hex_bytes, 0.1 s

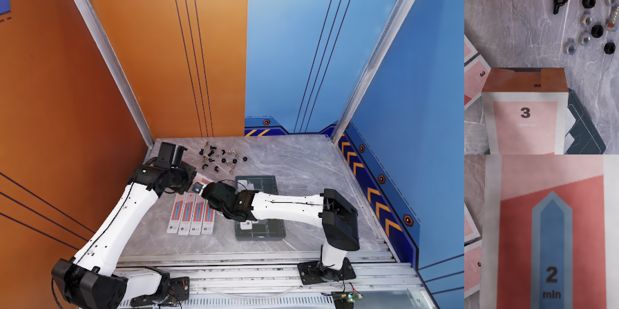R -82 666 414, -34 56 75, 47 -60 65, 48. L -172 590 423, 20 80 57, 45 -59 67, 27. Camera 847, -2 74 67, 100 3 0

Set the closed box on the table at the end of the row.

8008008007F68037F4A128008007F9800800800BA0
